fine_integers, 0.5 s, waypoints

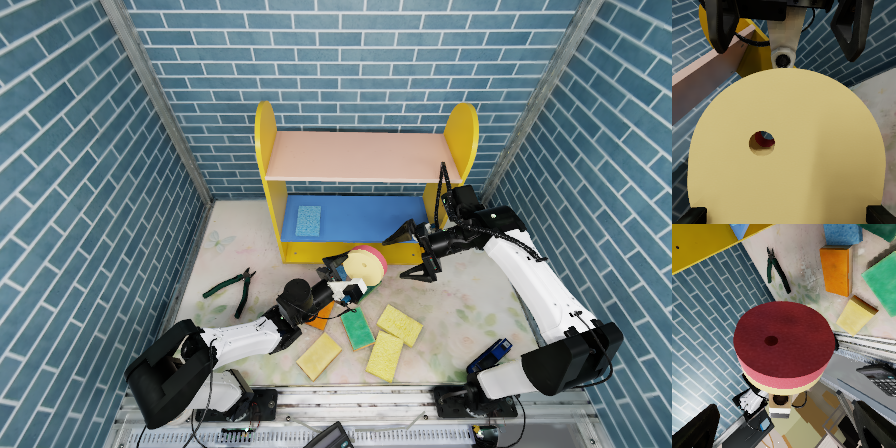R 253 -90 311, -1 85 -53, -47 -47 -75, 94. L 268 -2 245, 62 -78 4, -54 -46 -70, 83. Camera -118 59 894, 63 -1 -77, -1 -100 0
25263,-9033,31079,-20791,5068,3013,9360,26837,-176,24487,14096,-15771,22055,8268

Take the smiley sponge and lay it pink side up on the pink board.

24532,-7172,30922,-20524,5430,4363,9360,26852,-154,24610,14054,-15734,22111,4200
